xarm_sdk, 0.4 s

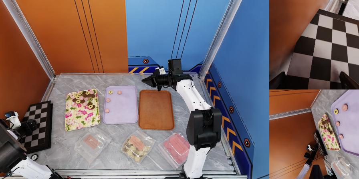R 457 -114 258, 32 87 -38, -23 -32 -92, 0. L 301 569 48, 72 19 -67, 41 -89 18, 88. Camera -128 -62 881, 64 0 -77, 0 -100 -1
right.set_servo_cartesian([457.2, -113.8, 258.5, -112.6, 5.6, -22.8])
right.set_gripper_position(0)
left.set_servo_cartesian([301.2, 568.7, 47.8, 164.6, -46.3, 36.0])
left.set_gripper_position(799)

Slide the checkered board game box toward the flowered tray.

right.set_servo_cartesian([457.1, -113.7, 258.5, -112.5, 5.6, -22.7])
left.set_servo_cartesian([304.4, 546.9, 44.3, 164.1, -45.6, 35.0])
left.set_gripper_position(803)
